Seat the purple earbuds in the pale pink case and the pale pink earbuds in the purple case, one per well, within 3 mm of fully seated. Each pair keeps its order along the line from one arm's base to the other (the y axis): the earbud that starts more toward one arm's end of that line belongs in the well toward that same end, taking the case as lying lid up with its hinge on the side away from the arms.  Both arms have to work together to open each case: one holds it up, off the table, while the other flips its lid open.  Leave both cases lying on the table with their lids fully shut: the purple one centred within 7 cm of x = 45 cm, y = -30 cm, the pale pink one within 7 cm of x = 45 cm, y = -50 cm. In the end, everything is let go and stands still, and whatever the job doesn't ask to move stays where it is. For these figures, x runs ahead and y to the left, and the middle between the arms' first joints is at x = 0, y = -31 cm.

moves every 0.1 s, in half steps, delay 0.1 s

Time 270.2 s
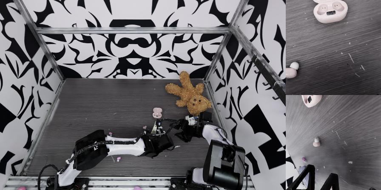C551 R544702349430562535549578461074 L520711348512567574596510475077

R474494511535480486500 L458486403465510510500
R477494512537480485500 L457486401466510512500
R477494512537480485500 L457488399466510512500
R479496511537482485500 L455488400466510512500
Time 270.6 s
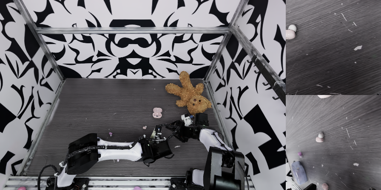C551 R539702348429560536556580478074 L516710333513578561594511466077

R477496514536482483500 L453490400467510514500
R477496514538482482500 L453488400465510514500
R478496515540484482500 L452488399465510514500
R481496516540484482500 L452488399465510514500
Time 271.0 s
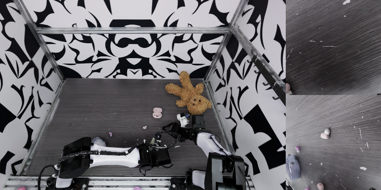C551 R535702347427558537560580495074 L513709319512587548590511458077

R481496516540484482500 L450486399465510514500
R482494520540486482500 L450486399465510514500
R482494518540486482500 L451486401465508514500
R480494519540486482500 L450486399465508514500
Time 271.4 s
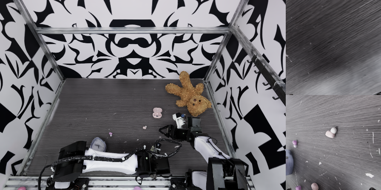C551 R530702346427556538564576511074 L509709304510594533586509449077

R480492521543486483500 L450484399465508514500
R480492521543486483500 L450482399465508514500
R480490521543486483500 L452480407467508514500
R479488522543486483500 L455480417470506512500
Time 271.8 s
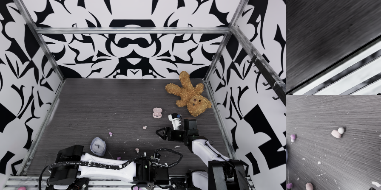C551 R526703346426555539566570527074 L505709290506598517582505442077

R481488523542488485500 L459480430474504511500
R488488522536492488500 L466480447480502510500
R486488523538490487500 L467480457484500509500
R480486521540488486500 L472480464486500508500
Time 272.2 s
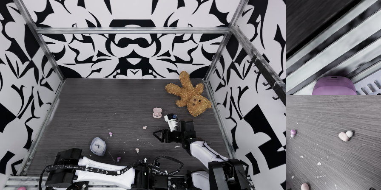C551 R523703345425553540566563541074 L502709280502600507579502438077

R478488520540488486500 L476480469487500505500
R487490521532494489500 L479480476491498504500
R490490523530496490500 L483480485493498503500
R490490523530496490500 L483480490494496502500
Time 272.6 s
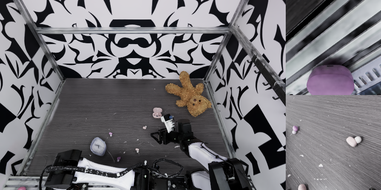C551 R519703345424551541565554553074 L501709276500600502578501437077

R484490519530492490500 L484478493
R489492520526494489500 L484480493
R491492521524496490500 L485478495
R493492520525498492500 L488480496
